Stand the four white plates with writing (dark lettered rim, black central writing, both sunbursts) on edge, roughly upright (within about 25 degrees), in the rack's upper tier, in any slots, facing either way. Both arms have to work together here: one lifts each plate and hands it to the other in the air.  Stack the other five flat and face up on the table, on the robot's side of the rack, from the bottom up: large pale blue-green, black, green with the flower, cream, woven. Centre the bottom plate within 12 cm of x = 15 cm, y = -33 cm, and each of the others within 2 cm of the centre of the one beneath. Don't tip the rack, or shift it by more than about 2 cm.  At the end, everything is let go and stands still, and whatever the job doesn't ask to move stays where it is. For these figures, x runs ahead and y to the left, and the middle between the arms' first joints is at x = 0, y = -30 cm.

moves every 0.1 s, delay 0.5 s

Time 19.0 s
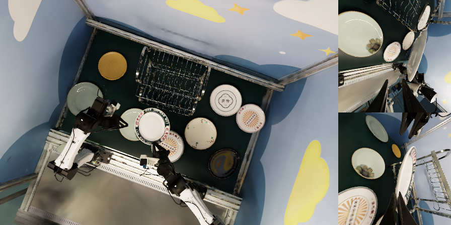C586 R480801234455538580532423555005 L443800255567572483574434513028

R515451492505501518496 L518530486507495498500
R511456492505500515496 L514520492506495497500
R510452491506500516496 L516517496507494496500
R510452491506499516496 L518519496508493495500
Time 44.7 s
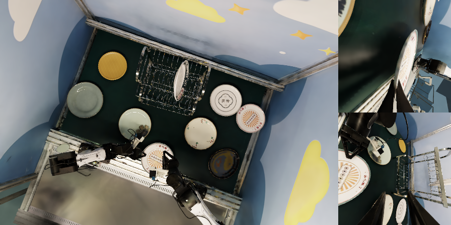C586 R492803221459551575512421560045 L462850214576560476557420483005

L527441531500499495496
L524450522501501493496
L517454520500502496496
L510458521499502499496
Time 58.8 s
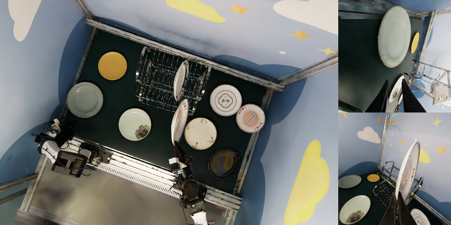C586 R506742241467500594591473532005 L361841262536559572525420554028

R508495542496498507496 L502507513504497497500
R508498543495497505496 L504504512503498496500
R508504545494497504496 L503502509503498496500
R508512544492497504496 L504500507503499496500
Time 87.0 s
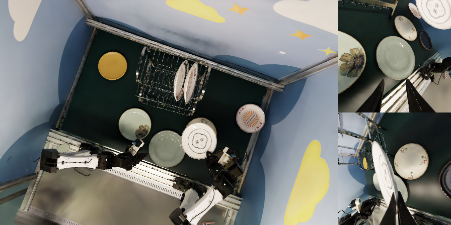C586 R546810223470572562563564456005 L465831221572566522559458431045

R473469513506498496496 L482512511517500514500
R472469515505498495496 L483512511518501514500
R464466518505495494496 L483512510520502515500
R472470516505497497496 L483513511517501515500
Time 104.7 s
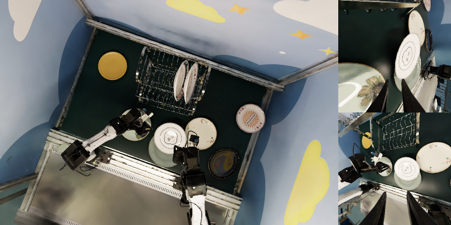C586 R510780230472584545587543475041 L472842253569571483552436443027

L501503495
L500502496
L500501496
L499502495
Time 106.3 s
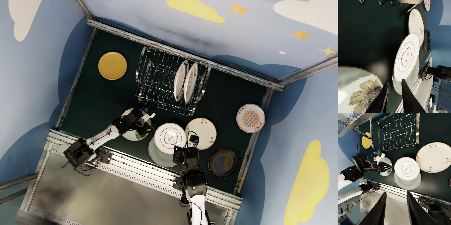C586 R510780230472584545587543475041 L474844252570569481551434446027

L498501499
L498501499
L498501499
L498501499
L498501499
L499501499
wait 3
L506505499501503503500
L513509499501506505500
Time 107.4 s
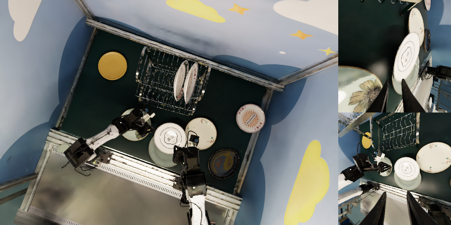C586 R510780230472584545587543475041 L474844252569569481551433446027

L521514499502510507500
L524518499503512508500
R499501499502498498500 L519520497504509507500
R498502498504497496500 L513521495504506505500
R496506497507494492500 L507519495503502504500
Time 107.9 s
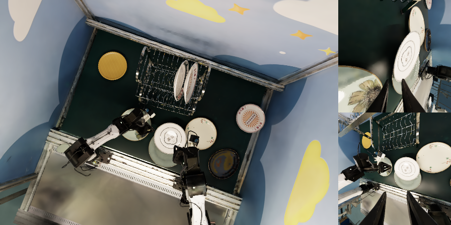C586 R510780230472584545587543475041 L476845252567571478552434446027

R493509495511491488500 L507515499503500502500
R492509495514490484500 L506509503503499500500
R493508497517489482500 L505504506504499499500
R495507500518490481500 L504501506503499499500
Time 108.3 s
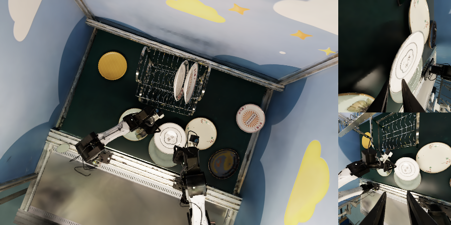C586 R511780230472585546587542475041 L484850250561574472549437440027

R497508502519491481500 L502502505503499500500
R497507503519491481500 L502502505503499500474
R497507504519491481500 L502502505503499500474
R496505504520491481500 L502502504503499500490
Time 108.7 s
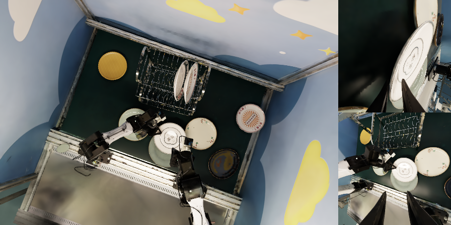C586 R507784227478583550594531490041 L485854248559575471550438439027

R496505504520491481500 L499506506504498502492
R496505503520491482500 L498507506504498503492
R497504503520491482500 L498507507504498503492
R496504502520491482500 L497502506504498502492
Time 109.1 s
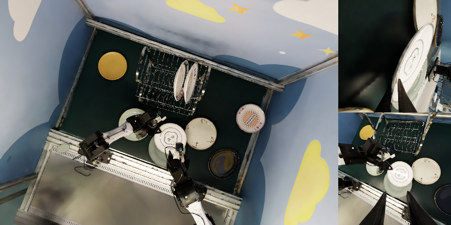C586 R504788224485579560599513507041 L486853248560574469548436440009

R495503502520491482500 L497496505503498501492
R495504502520492482500 L496482502500499498492
R495504502520492482500 L495469500498500495493
R495503502519492483500 L495457498496501493493
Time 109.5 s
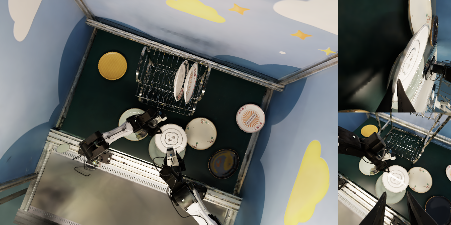C586 R502792223490571570597492522041 L486852248561573469547435440009

R495502501519492484500 L495451498495501492495
R498499502515495489500 L497458500496501492500
R497500501515495489500 L501445499497501488500
R495501501516494488500 L503432497498501485500
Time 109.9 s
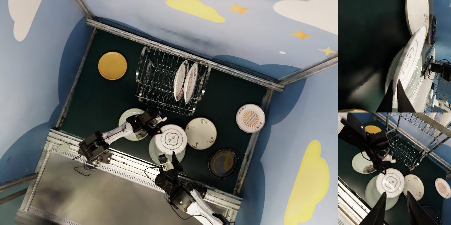C586 R499795221492560579589469532041 L486849246562571466544433441007

R495502500513495490500 L505435497498501485496
R496502499513495489500 L501432500501497488496
R495500499515494489500 L495434503504493492496
R496502499513494491500 L493444504504492494496
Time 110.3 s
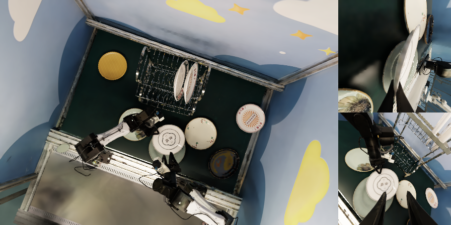C586 R497797221492550586580452536041 L482845246560571464548432445006

R496502499513494490500 L490443508507489497496
R494500499514494490500 L487443511509486499496
R493501498512494491500 L489449511509487500496
R493503497513493490500 L486446511510486500496
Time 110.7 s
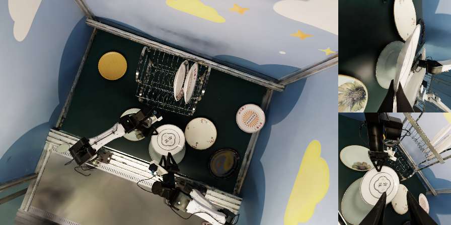C586 R495800220490541591569437536041 L480833245564569466548430447006

R493501497514493489500 L485444511511485501496
R494502497512494491500 L487451511510486501496
R494501497513494491500 L485447510511485501496
R493500497514493491500 L483446510511484502496
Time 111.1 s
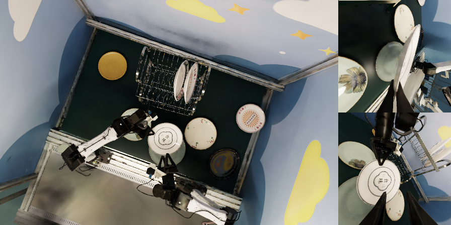C586 R493802219486533593557425535041 L475822247563574477557435450006

R494502497512493491500 L484451510511486501496
R494500497511493492500 L484451510511486500496
R493498498510494494500 L485455509511487499496
R493500497510494494500 L486458509510488499496
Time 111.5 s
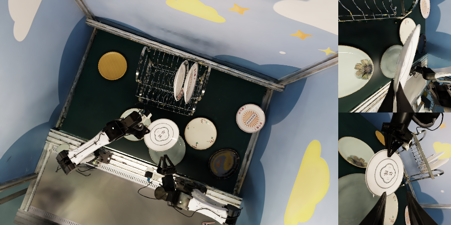C586 R491803218482525595545416530041 L470812250559580490568444454006

R493501497508494495500 L489460509510490498496
R493500502507495497500 L491463508509491496496
R492500505506495499500 L493466508509493495496
R491501507505495500500 L495470507508494495496
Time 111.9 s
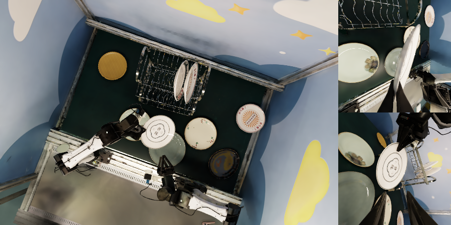C586 R490805217478518596532408524041 L465803251552585503578453459006

R491502507504495500500 L497470507508495494496
R491501506503495501500 L500472506508496493496
R492500506502496502500 L503474506508497492496
R493500507501497503500 L504477506507498492496
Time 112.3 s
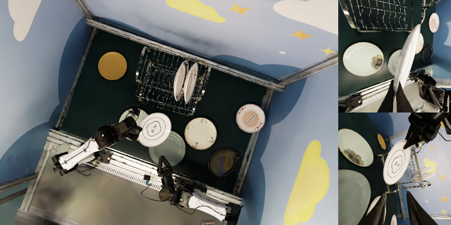C586 R488806217475513596524405519041 L462798252547588509583459463006

R494501504501497503500 L504477506507498491496
R495500502501497504500 L505476507507498491496
R496498499502497505500 L505476507507498491496
R498499499501498504500 L505476507507498491496
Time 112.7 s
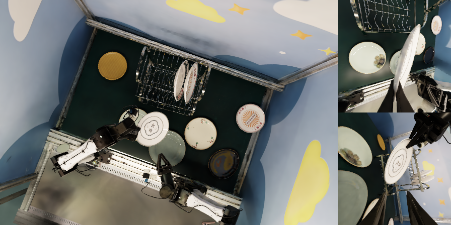C586 R487807220474512596520404517041 L460796252545589512585461465006

R499500499501498504500 L505476506507498491496
R499501499501499503500 L506476507507499491496
R499501499501499503500 L506476507507499491496
R499501499501499503500 L506476507507499490496
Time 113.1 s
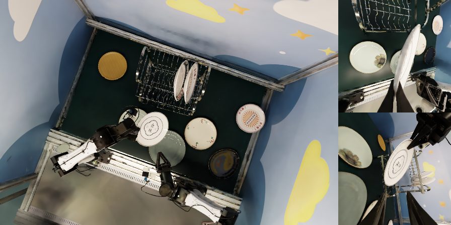C586 R486807221473512595520404518041 L460796252544589512586462466006

R499502499500499503500 L506476507507499491496
R499502499500499503500 L506476506507499491496
R500502499 L506476506507499491496
R499502499500499503500 L506477507507499490496
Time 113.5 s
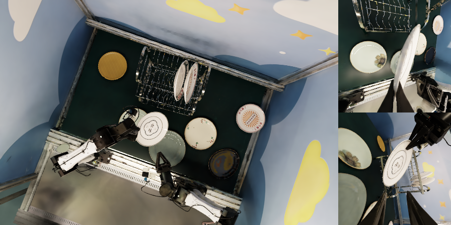C586 R485806221472511595520404517041 L459796252544589512586462466006

R499502499 L506477507507499491496
R499502499500499503500 L506477507507499491496
R500502499500499503500 L506477506507499491496
R499502499500499503500 L506477507507499491496
R499502499 L506477507507499491496
R500502499 L506477507507499491496
R500502499 L506477507507499491496
R500502499 L506477507507499491496
R499502499 L506478506507499491496
R500502499 L505482505506499492496
L504487504504499494496
R500500499500499503500 L504492503503499496496
L504494503502499497496
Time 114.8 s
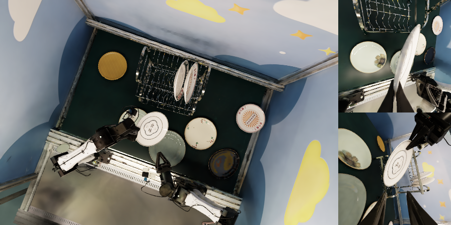C586 R485806221472511595521404517041 L460795253545588513586461466006

L504494503502500497496
L504494502502500497496
L504495502502500497496
L504495502502500497496
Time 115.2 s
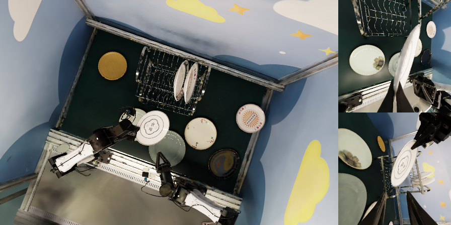C586 R485807221472511595520404517041 L460792253549586516584459465006

L504495502502500497496
L504495502502500497496
L504495502502500497496
L504495502502500497496
L504495502502500497496
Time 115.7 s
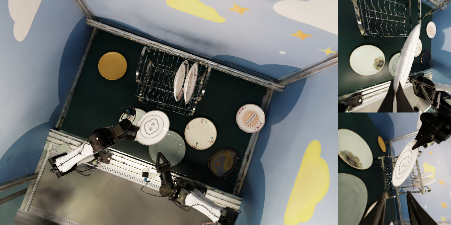C586 R485808221471512595521404518041 L460792253549586517584459465006

L502496501
L501497501
hold
hold
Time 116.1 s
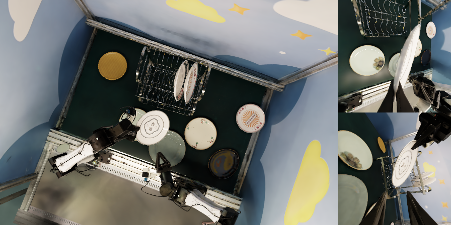C586 R485807221471511595522404518041 L460791254549585517584459465006

hold
R499503508503497503500
R497505516506494506500
R494505524508491507500
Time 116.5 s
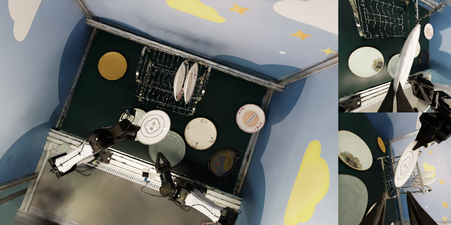C586 R485807221471511595522404518041 L461790254551584518583458464006

R486499524510487508500
R482489516510486509500
R480481511510488508500
R481476509509491507500
R484479511507494505500
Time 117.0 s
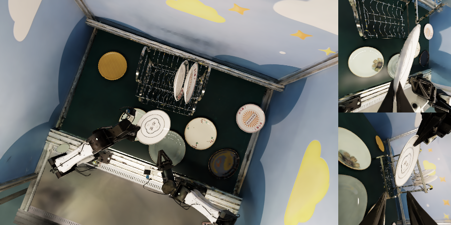C586 R488812226472509596525405516041 L461790254551584518583457464006

R487482512505496503500
R489480509505497503500
R490482508505498503500
R491485509504499502500
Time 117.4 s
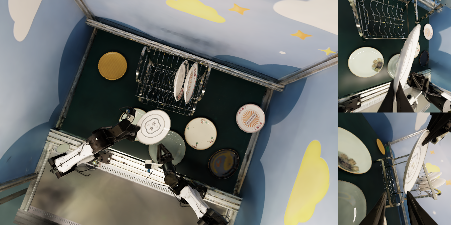C586 R484814232464505593528405516041 L461790254551584518583457464006

R492488511503499501500
R492487511503499501500
R493486509503499501500
R493488507503499501500
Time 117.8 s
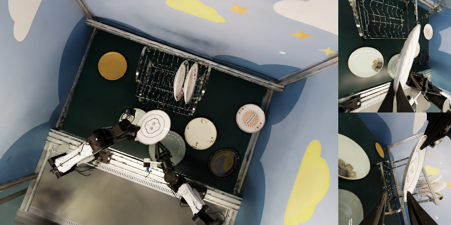C586 R482813234461502592530406515041 L461790254551584518583457464006

R494489505503499501500
R495490504503499501460
R495490503503499501460
R496491503502499500481
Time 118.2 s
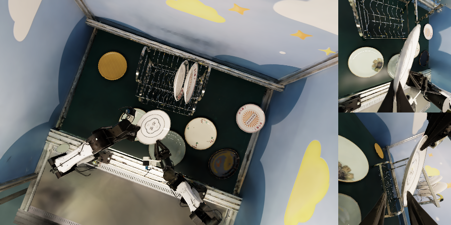C586 R481813237461502592530406515041 L461790254551584518583457464006

R496497502 L502500500
R496497502
R496496502
R496497502
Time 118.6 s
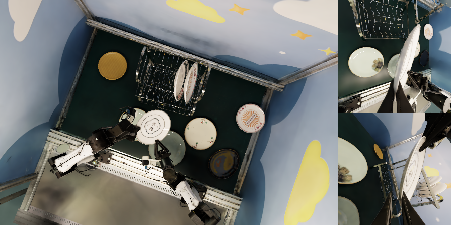C586 R481811238461500592531406513005 L460790254550584518583458463006

R495497502
R495497502
R496497502
R495497502
R495497502
R495497502
R495497502
R495497502
R496497502
R497497501 L502500500
R497498501 L503500499
R497498500 L502501499
R497498500 L502501499
